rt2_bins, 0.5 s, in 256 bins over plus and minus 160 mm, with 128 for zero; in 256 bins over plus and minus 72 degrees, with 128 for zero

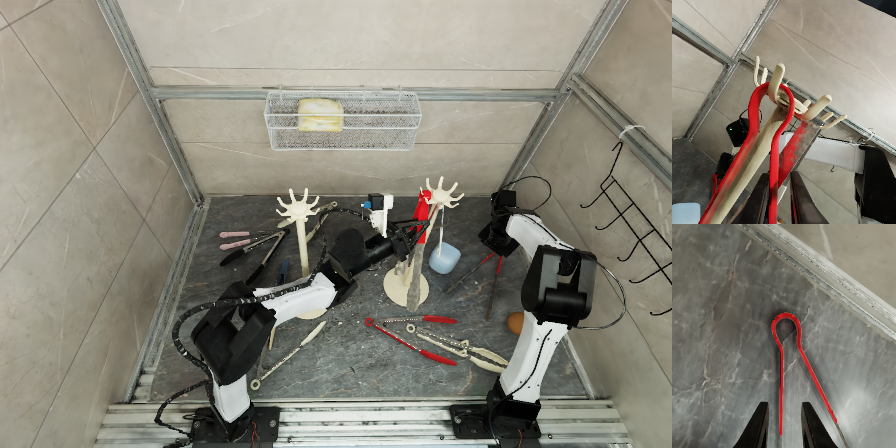R 462 -443 73, 27 -37 -89, -79 -61 1, 25. L 331 -118 347, 40 -88 26, -81 -20 55, 15. Camera -115 85 886, 64 -2 -77, -1 -100 1

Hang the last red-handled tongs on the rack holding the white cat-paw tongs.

0 128 128 128 128 128 128 187 116 149 126 128 128 128 213
